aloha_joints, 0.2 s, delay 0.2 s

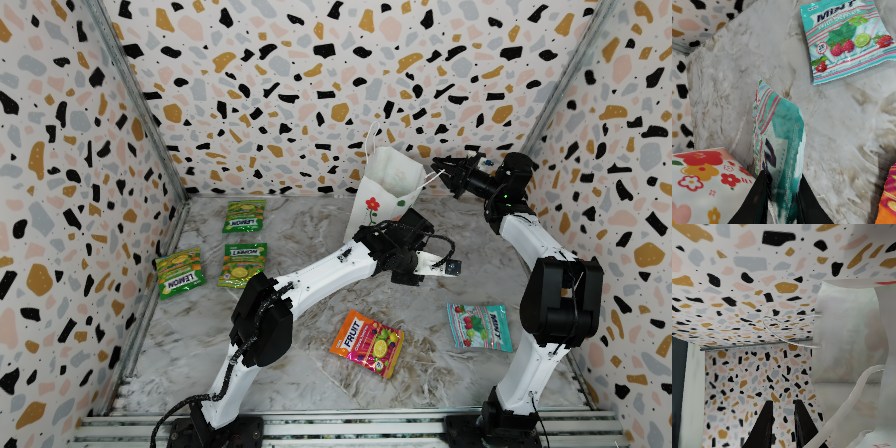R joints -6 111 88 22 -55 95, 543 -215 338, 65 76 -1, -9 6 -99, 17. L joints -54 124 116 -44 7 54, 321 -166 194, 27 -58 -77, -87 19 -45, 18. Camera -126 62 895, 64 -2 -76, -1 -100 2
[-0.940, 2.162, 2.030, -0.761, 0.118, 0.936, 0.20, -0.096, 1.930, 1.536, 0.376, -0.959, 1.663, 0.18]

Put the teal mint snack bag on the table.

[-0.971, 2.488, 2.058, -0.180, -0.017, 1.453, 0.17, -0.098, 1.951, 1.556, 0.430, -0.953, 1.628, 0.16]
